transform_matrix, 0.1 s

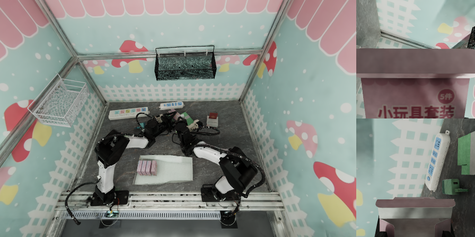R 379 -108 185, 95 9 -30, -28 -19 -94, 44. L 425 -78 165, 64 -77 -2, 25 19 95, 65. Camera -152 -93 922, 60 0 -80, -3 -100 -2
right matrix: 0.144 -0.281 0.949 0.379 -0.977 -0.194 0.091 -0.108 0.159 -0.940 -0.303 0.185; gripper: 0.044
left matrix: 0.726 0.253 0.640 0.425 0.611 0.191 -0.768 -0.078 -0.317 0.948 -0.016 0.165; gripper: 0.065

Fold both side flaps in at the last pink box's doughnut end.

right matrix: 0.146 -0.283 0.948 0.379 -0.976 -0.196 0.092 -0.108 0.160 -0.939 -0.305 0.184
left matrix: 0.730 0.251 0.636 0.424 0.606 0.193 -0.772 -0.078 -0.316 0.949 -0.011 0.166; gripper: 0.060
